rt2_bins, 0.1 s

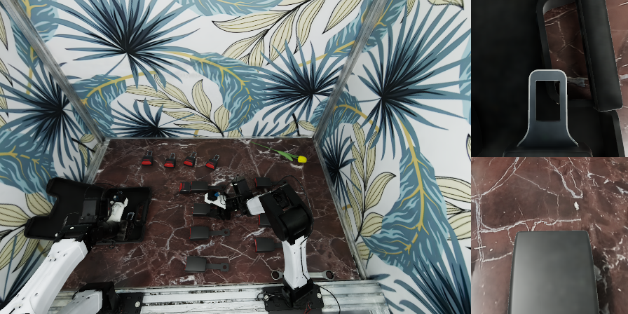R 324 -8 22, 4 89 -46, 100 -4 0, 47. L 239 298 82, 43 -5 -90, -14 -99 -1, 52. Camera -74 -72 894, 61 -6 -79, -4 -100 4

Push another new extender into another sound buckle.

0 128 128 128 128 128 128 249 132 122 128 128 128 114 224
